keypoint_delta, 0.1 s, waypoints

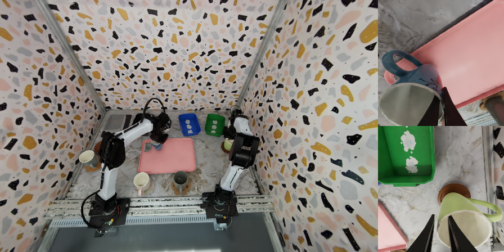R 312 784 565, -1 98 18, 96 5 -26, 25. L -140 795 517, 11 99 9, 90 -6 -43, 6. Camera 891, 4 76 64, 100 -5 0

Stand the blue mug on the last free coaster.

R495448517493501499502502497 L492432498496500511507499505
